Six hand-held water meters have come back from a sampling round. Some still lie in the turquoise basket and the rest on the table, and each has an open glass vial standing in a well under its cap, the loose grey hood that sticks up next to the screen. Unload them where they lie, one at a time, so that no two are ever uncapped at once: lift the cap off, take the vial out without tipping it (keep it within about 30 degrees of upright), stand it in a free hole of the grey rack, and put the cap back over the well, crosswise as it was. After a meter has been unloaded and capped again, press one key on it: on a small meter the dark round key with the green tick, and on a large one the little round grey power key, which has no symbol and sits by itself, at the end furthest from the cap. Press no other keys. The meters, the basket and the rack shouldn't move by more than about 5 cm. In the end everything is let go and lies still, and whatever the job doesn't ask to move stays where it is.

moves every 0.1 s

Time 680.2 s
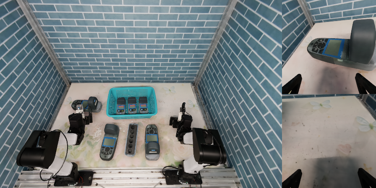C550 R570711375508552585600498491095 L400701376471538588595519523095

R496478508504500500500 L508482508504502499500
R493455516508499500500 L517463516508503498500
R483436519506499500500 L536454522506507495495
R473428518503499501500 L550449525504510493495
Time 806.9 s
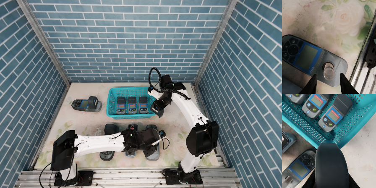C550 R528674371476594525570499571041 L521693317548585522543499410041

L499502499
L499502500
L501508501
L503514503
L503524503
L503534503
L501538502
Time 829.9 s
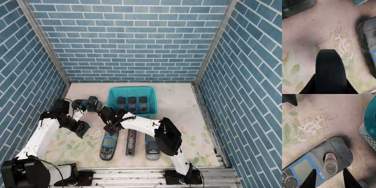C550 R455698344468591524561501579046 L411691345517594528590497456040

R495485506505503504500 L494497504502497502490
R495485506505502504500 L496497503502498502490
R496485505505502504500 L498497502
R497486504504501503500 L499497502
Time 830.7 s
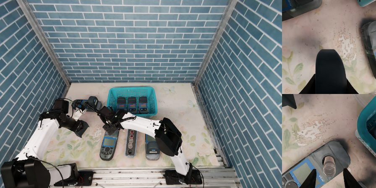C550 R454695346466589529563499577046 L410691346515594530591499459040

R500493500
R500497499
hold
hold
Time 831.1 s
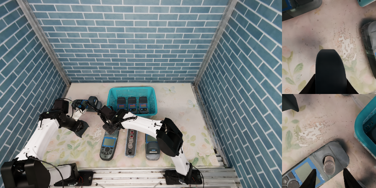C550 R454694346465589530563499577046 L410691346515594530591499459040

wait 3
R500502499
hold
hold
R499507502
R498513504
R498523504
R499533505
R502539503498500497493
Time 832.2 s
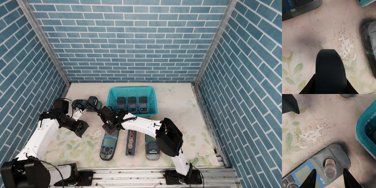C550 R453696347463588531563499577045 L410691346515594530591499459040

R502538503498500497493
R501533503498500497494
R502530502498500497500
R502525502498500497500
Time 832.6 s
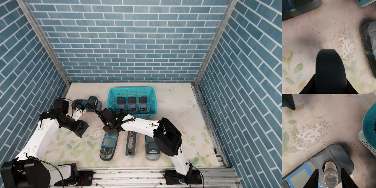C550 R452700347463588531563499577038 L410691346515594530591499459040

R504524501498500497500
R504523501498500497500
R505523501497500496500
R505521501497500496500
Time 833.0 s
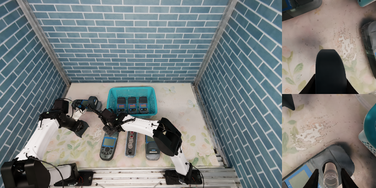C550 R452701347463587531563499577038 L410691346515594530591499459040

R505521501497500496500
R504518499498500497500
R504513500
R502505501
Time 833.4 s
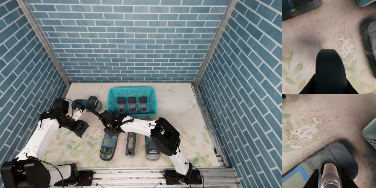C550 R453706346466589530563499577038 L410691346515594530591499459040

hold
R500499502
hold
hold
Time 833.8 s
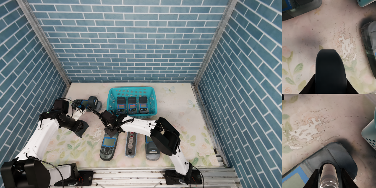C550 R453706347465589530564499577038 L410691346515594530591499459040

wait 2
R499500498500499500493
R498500497500499500493
R498499497500499500486
R499499497500499500486
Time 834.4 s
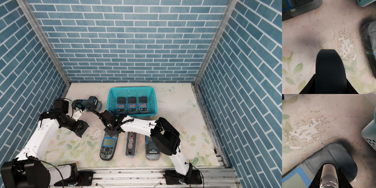C550 R453706347465589530564499577025 L410691346515594530591499459041

R496474499502499504486
R494449500504499508487
R494443500504499507493
R495439500504499507493
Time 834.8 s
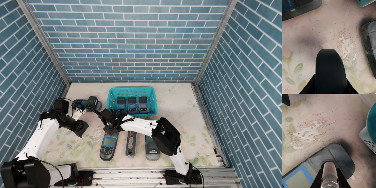C550 R453701347464589530563500577024 L410691346515594530591499459041

R497440499504499507493
R499444498503499506490
R500436497503500505490
R503427495503500504490
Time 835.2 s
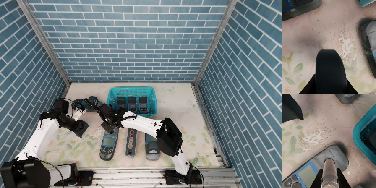C550 R451688348461587531563500578024 L410691346515594530591499459041

R515438485502504501490
R529457474500507497490
R546476459498515492490
R553484449499520490490
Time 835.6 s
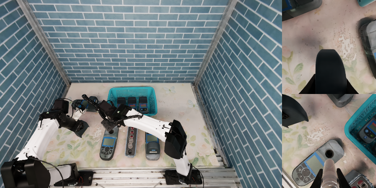C550 R457677342465588533568499573024 L410691346515594530591499459041

R560486442499526490490
R564484443500530490490
R565486448500532490490
R565491453501533490490
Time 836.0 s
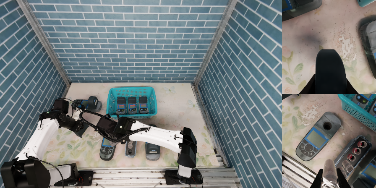C550 R471675322481591536582494557024 L410691346515594531591499459041

R557505464501528489490
R549516473501524489490
R535523487502517491490
R523525496503512493490
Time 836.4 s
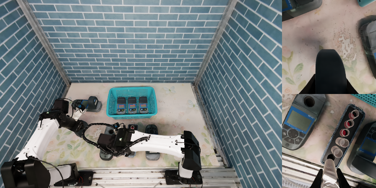C550 R482683313499593536590486540024 L410691346515594531591499459041

R514517500504507495490
R507510502505504498490
R504504502505502499490
R505502502505501498490
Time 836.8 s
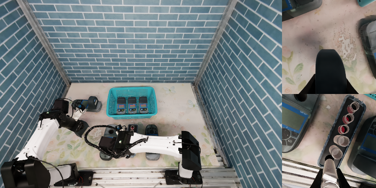C550 R483687313501593536592485537024 L410691346515594531591499459041

R505498502504501497490
R506497502504501497490
R507497501504501497490
R507497501504501497490
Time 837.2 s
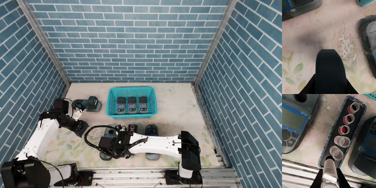C550 R483687313501593537592485536024 L410691346515594531591499459041

R507497501504500497490
R507498501502500497490
R505498501
R504499500
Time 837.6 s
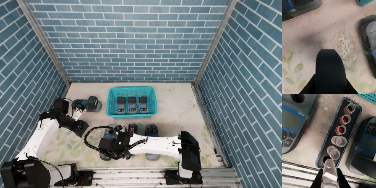C550 R485687313503592539592481536024 L410691346515594531591499459041

R502499500
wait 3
R498502500
R497505501
R497508501
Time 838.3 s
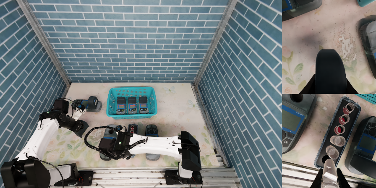C550 R485687313504592539592481535024 L410691346515594531591499459041

R497511501
R498512500
R497512501
R496511501
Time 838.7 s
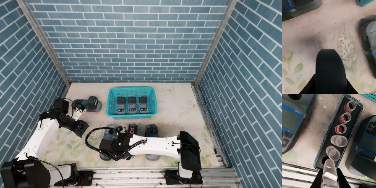C550 R485689313504592539591481535024 L410691346515594531591499459041

R496511501
R495511501
R494511501500500501490
R494510501501500503490
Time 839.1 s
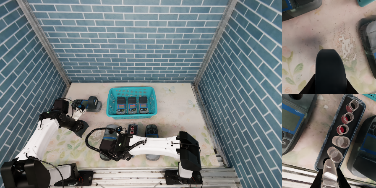C550 R484690313503592540592482535024 L410691346515594531591499459041

R495511501501500505490
R499511501502500509490
R502509500501500512490
R502501500502500517490
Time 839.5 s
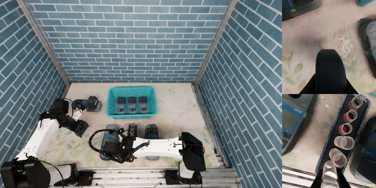C550 R486694313497591541593487535023 L410691346515594531591499459041

R502501500502500518490
R497500500502500514490
R493498501501500510490
R490498501500500507490
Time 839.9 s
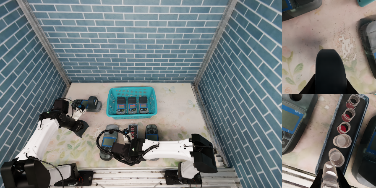C550 R488695313489590543593495535023 L410691346515594531591499459041

R492499501500500505490
R492498501500500505490
R492498501500500505490
R493498501500500504490
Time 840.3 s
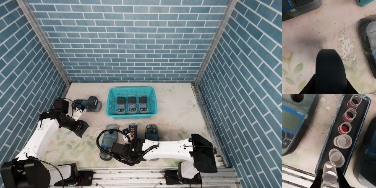C550 R487695313487589543594497535023 L410691346515594531591499459041

R495498501500500503490
R497498500
R498498500
hold
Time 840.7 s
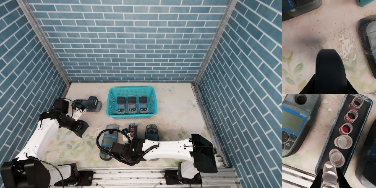C550 R486694313485589543594499535023 L410691346515594531591499459041

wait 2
R500505500 L505497502501505500490
R500511501 L511495503501509500490
R501515501 L525494504502520500490
R501516501 L537496502500529500490
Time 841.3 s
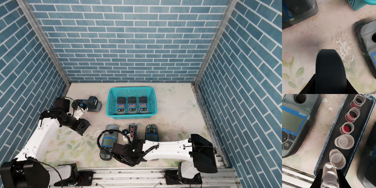C550 R486697313484589543594499535024 L414688348518593532586501449041

R501515502 L548498500499538501490
R500515502 L553498500499543501490
R501512502499500499514 L555498499500546501490
R501509502499500498513 L555498498500547501490
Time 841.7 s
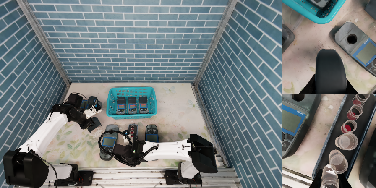C550 R486699313483588544594501535030 L431686350529593524557503418041

R497498501500500501510 L555500496499547501490
R495489500500500503500 L555502494499548502490
R496477495500499504500 L549504492498544502490
R497464491500499505500 L542505491498539502490
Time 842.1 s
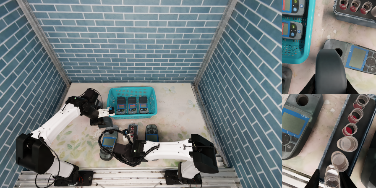C550 R484695313479587544594505535035 L449684351535593510514505401041

R504455484500500503500 L526522486495529502490
R512453477 L514538482493521502490
R530473486499496494506 L504543483492512502490
R545493499500493489506 L501541487494507502490
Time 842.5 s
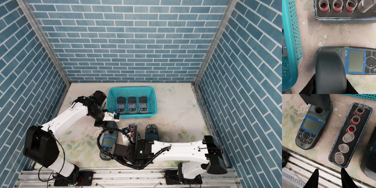C550 R485681308471585543592512538039 L454692349534594500495502400041

R556505512501488487511 L501530492496504501490
R556508517501483487508 L502523494497503500490
R543507514500481488506 L501517494497503500490
R530506508500481490500 L500516492496503501490
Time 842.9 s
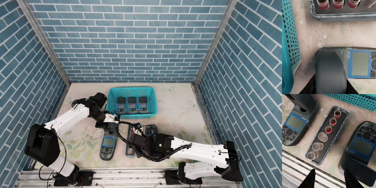C550 R501679314472586543588505547049 L455695349535594501493504400041

R517509502499484490500 L500514490495502501490
R512513499498487491500 L499514489494502501490
R507511498497491492500 L499514489494502501490
R505509497497494494500 L499514488494502501490
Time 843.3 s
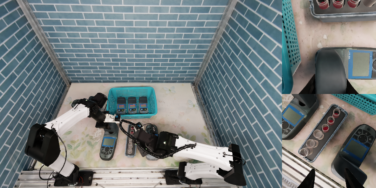C550 R504681315472587540583501555050 L455697349535594500492503400041

R503507496497496495500 L499511490495501501490
R503507497498497496500 L500506493497501500490
R503507497498498496500 L500501497
R503507497498499496500
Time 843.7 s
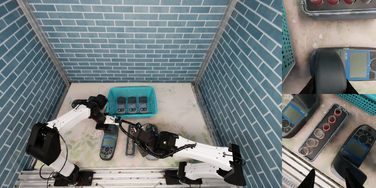C550 R504681315472588539582500557050 L454699347534594497491500400041

R503506498498499497500
R503506498498499497500
R502504499
R501503499
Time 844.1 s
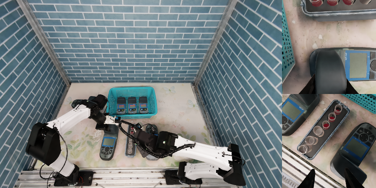C550 R505682315474589538581499558050 L455699347535594497491500400041

R501502500
hold
hold
hold
hold
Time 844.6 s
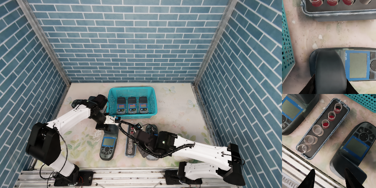C550 R505682314474589537581499558050 L455699347535594497491500400041

L500501499500500501524
L500501499499500501524
L499481505504499499517
L498461511509499497500
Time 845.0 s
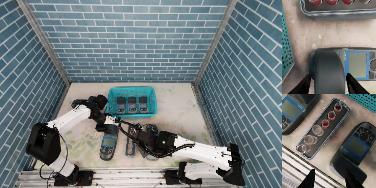C550 R505682315474589537581499558050 L455698347535594496491500400063

L491445510509499497500
L486434508508499497500
L483451492503499500500
L484473475497499503500
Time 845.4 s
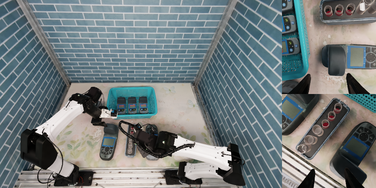C550 R505682315474589537581499558050 L452683350537593504493508401063

L490495456495496506493
L494506447497492508493
L496520437499488510486
L496527438502484511486
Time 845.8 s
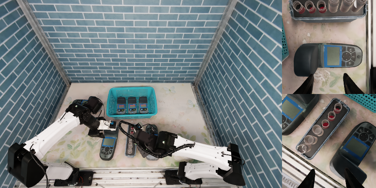C550 R505682315474589537581499558050 L451687329531595499494501400049

L496531444503481511486
L498531451505478511486
L499526465505478510486
L499521475506479509486
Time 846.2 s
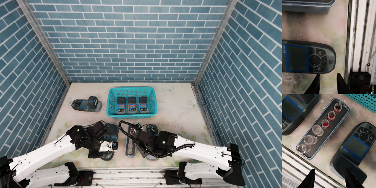C550 R505682315474589537581499558050 L451698308520598499502499400028

L498519492505481506486
L498519503505485505486
L499515510505489502488
L501510512506492501491
